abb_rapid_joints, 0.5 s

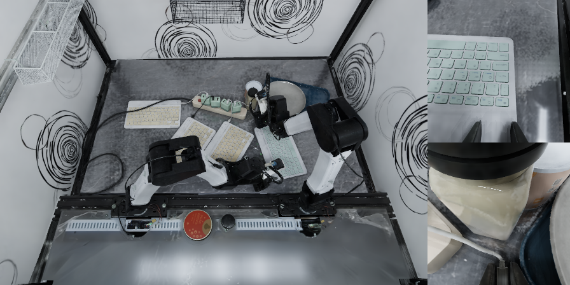R joints 16 107 40 27 -4 -3, 402 -166 13, 69 29 -66, 39 -92 0, 18. L joints -81 121 55 37 1 -1, 113 -194 19, 21 -82 -53, -97 -25 0, 27. Camera -168 28 854, 45 0 -89, -1 -100 -1
T_ROB_R: MoveAbsJ [15.7,106.6,39.6,27.3,-4.2,-3.5], vmax, fine, tool0;
T_ROB_R: g_MoveTo 17.5;
T_ROB_L: MoveAbsJ [-80.9,120.6,55.1,36.5,1.2,-1.4], vmax, fine, tool0;
T_ROB_L: g_MoveTo 27.2;

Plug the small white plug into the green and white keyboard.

T_ROB_R: MoveAbsJ [15.7,106.6,39.6,27.5,-4.2,-3.5], vmax, fine, tool0;
T_ROB_R: g_MoveTo 0.0;
T_ROB_L: MoveAbsJ [-80.7,120.9,55.2,35.1,1.8,-1.2], vmax, fine, tool0;
T_ROB_L: g_MoveTo 26.8;
